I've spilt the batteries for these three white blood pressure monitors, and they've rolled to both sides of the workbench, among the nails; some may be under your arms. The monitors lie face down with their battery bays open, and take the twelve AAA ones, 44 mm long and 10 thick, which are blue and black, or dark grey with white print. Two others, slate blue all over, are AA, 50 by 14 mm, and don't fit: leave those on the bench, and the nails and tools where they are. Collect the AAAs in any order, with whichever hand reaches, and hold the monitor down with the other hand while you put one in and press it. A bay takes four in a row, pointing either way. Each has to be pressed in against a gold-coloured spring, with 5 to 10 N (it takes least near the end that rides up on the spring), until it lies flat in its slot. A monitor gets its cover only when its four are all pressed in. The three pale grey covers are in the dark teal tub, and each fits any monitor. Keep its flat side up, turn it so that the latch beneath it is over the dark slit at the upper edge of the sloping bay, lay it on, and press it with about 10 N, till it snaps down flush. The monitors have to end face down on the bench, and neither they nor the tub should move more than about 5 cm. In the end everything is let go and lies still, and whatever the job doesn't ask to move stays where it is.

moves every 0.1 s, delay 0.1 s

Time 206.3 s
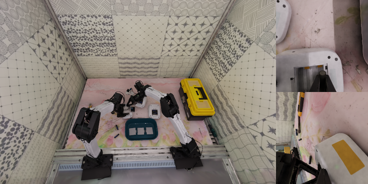C552 R481709374423554465540582540000 L481715357544588515499517401015

R503509501500501497500
R503509501500501497500 L501499501
R503509501500501497500 L501498502
R503509501500501497500 L502498502
R503509501500501497500 L502489504504500498500
R503509501500501497500 L502480505506500497500
R503509501500501497500 L502474506508500497500
R503509501500501497500 L503468507510500496500
R503509501500501497500 L504474506507497502500
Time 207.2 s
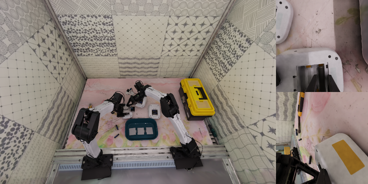C552 R481709374423554465540582540000 L481712358545588517499519402018

R503509501500501497500 L505483504504494509500
R503509501500501497500 L506491503501491515500
R503509501500501497500 L504496501499489518500
R503509501500501497500 L499500501497487520500
R503509501500501497500 L495506500495486522500
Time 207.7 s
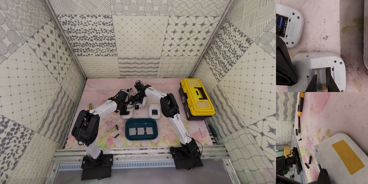C552 R481709374423554465540582540000 L486706360533591523501524403018

R503509501500501497500 L492511498495488517500
R503509501500501497500 L489512496495491512500
R503509501500501497500 L488511495496494507500
R503509501500501497500 L490509497497496505500
R503509501500501497500 L494508499498497503500
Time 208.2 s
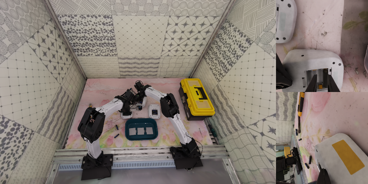C552 R481709374423554465540582540000 L486709359516597520505519402018

R503509501500501497500 L495509499498498503500
R503509501500501497500 L495509499498498502500
R503509501500501497500 L496506500498498502500
R503509501500501497500 L496504500
R503509501500501497500 L497502500
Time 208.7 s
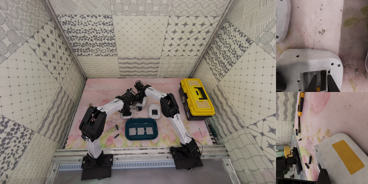C552 R481709374423554465540582540000 L485712358514597518505517402018

R503509501500501497500 L497501501
R503509501500501497500 L497500501
R503509501500501497500 L497500501
R503509501500501497500 L497500501
R503509501500501497500 L497500501
R503509501500501497500 L498500501
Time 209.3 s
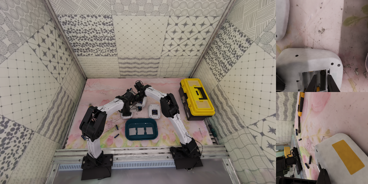C552 R481709374423554465540582540000 L485712358513598517506517402018

R503509501500501497500
R503509501500501497500
R503509501500501497500
R503509501500501497500
R503509501500501497500 L500502500500500500489
R503509501500501497500 L499503500500500501489
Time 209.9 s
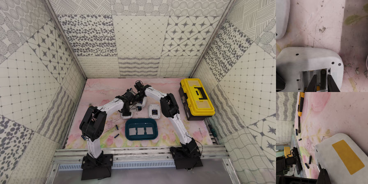C552 R481709374423554465540582540000 L485712358513598517507516402016

R503509501500501497500 L499507500499500501495
R503509501500501497500 L499509499499500502500
R503509501500501497500 L498517497496500503500
R503509501500501497500 L497523495495500503500
R503509501500501497500 L497524494494500503500
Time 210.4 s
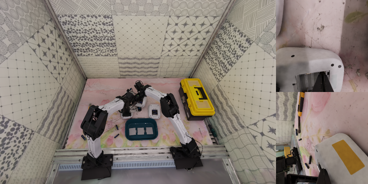C552 R481709374423554465540582540000 L484715358511598515506515401005

R503509501500501497500 L497526492494500504500
R503509501500501497500 L496527491493500504500
R503509501500501497500 L495530490493500504500
R503509501500501497500 L495532489493501504500
R503509501500501497500 L495533488493501504500
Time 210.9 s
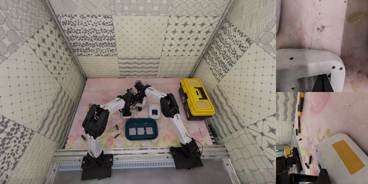C552 R481709374423554465540582540000 L484716359510599513507513401005

R503509501500501497500 L497517493497501502500
R503509501500501497500 L499501497502501499500
R503509501500501497500 L499502497
R503509501500501497500 L499503497
R503509501500501497500 L499503497
R503509501500501497500 L499503497
R503509501500501497500 L499503497
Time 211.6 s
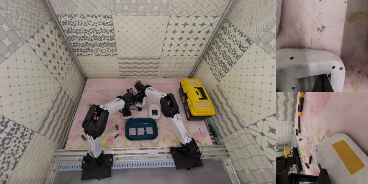C552 R481709374423554465540582540000 L484716359510598515507514401005

R503509501500501497500 L499503497
R503509501500501497500 L499503497
R503509501500501497500 L499503497
R503509501500501497500 L499503497
R503509501500501497500 L499503497
R503509501500501497500 L499503497
R503509501500501497500 L499503497
R503509501500501497500 L499503497
R503509501500501496500 L499495495
R503509501500501497500 L500488493
R503509501500501497500 L498478489
R503509501500501497500 L496467487
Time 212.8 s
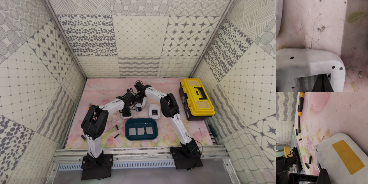C552 R481709374423554465540582540000 L484715358511598516506515401005

R503509501500501497500 L488449476499500500521
R503509501500501497500 L483434469501499499521
R503509501500501497500 L477440451502491495512
R503509501500501497500 L470455433500482492500
R503509501500501497500 L465486420495464485500
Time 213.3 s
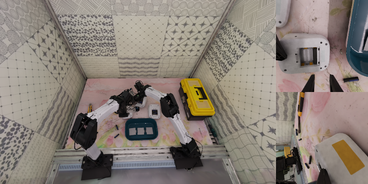C552 R481709374423554465540582540000 L478699348512598518510517402025

R503509501500501497500 L468503421493449477500
R503509501500501497500 L475518436494449475500
R503509501500501497500 L482523453496454476500
R503509501500501497500 L491521473499469482500
R503509501500501497500 L496518484501482487500
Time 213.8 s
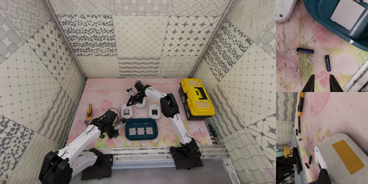C552 R481709374423554465540582540000 L462707315520596518558503419025

R503509501500501497500 L503510497503491491500
R503509501500501497500 L506505505504495493500
R503509501500501497500 L508500509504497495500
R503509501500501497500 L508499510504498495500
R503509501500501497500 L507496509503499496500
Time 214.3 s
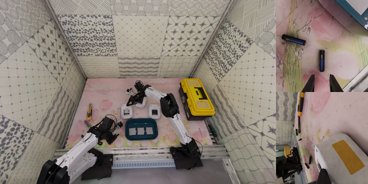C552 R481709374423554465540582540000 L460714311524595520567499426025

R503509501500501497500 L506495508503499496500
R503509501500501497500 L506493508503499496500
R503509501500501497500 L506492507503499496500
R503509501500501497500 L506492506503499497500
R503509501500501497500 L505493505502499497500
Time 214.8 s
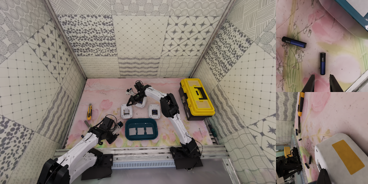C552 R481709374423554465540582540000 L461715312524595521567499426025

R503509501500501497500 L505493505502499497500
R503509501500501497500 L504493505502500498500
R503509501500501497500 L503493505
R503509501500501497500 L503494504
R503509501500501497500 L502495503
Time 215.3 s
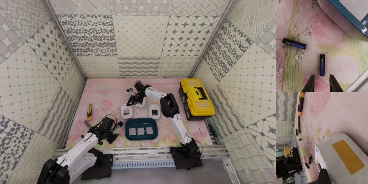C552 R481709374423554465540582540000 L462714312526594522568498426025

R503509501500501497500 L501497502
R503509501500501497500
R503509501500501497500
R503509501500501497500
R503509501500501497500 L499501499
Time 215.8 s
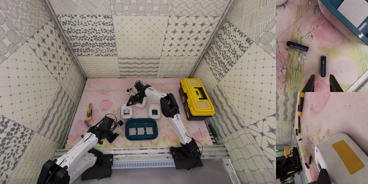C552 R481709374423554465540582540000 L462713313527594523568499427025

R503509501500501497500
R503509501500501497500
R503509501500501497500
R503509501500501497500
R503509501500501497500
R503509501500501497500 L502508502501501499500
R503509501500501497500 L504515505503501498500
R503509501500501497500 L504521504503501498500
R503509501500501497500 L502525500
R503509501500501497500 L500523497500501500500
R503509501500501497500 L499521495498501500500
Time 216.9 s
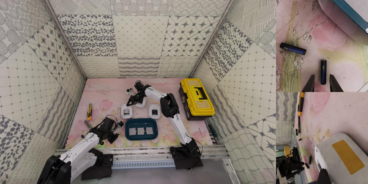C552 R481709374423554465540582540000 L462718314527593523568499426025

R503509501500501497500 L497519492497501501500
R503509501500501497500 L496519488496501501500
R503509501500501497500 L496513491497500501496
R503509501500501497500 L497510493
R503509501500501497500 L498509495499500500476
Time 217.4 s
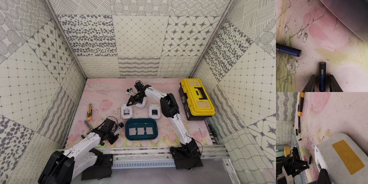C552 R481709374423554465540582540000 L463722313527594522567498426023

R503509501500501497500 L499507497500500500478
R503509501500501497500 L498500496500500500491
R503509501500501497500 L498491496500500500491
R503509501500501497500 L500478504499500500491
R503509501500501497500 L504466513
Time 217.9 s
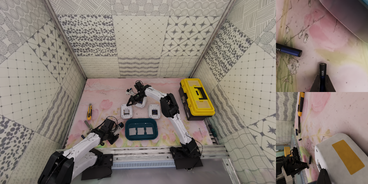C552 R481709374423554465540582540000 L463721313527594522567498426009

R503509501500501497500 L512464539
R503509501500501497500 L517471555498501501491
R503509501500501497500 L520480569507515510491
R503509501500501497500 L523486575517530517491
R503509501500501497500 L522487575527544526491
